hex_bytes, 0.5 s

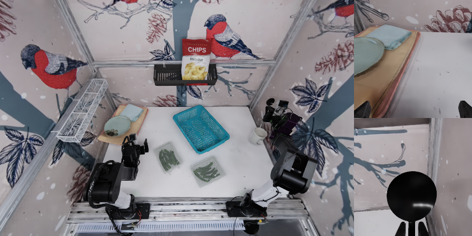R 549 627 595, 7 8 99, 100 4 -7, 11. L -251 802 474, -5 28 96, 100 0 5, 97. Camera 898, 0 77 64, 100 0 0

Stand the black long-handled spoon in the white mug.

50F8887AC7ED7FD80DECE800800800800800800000
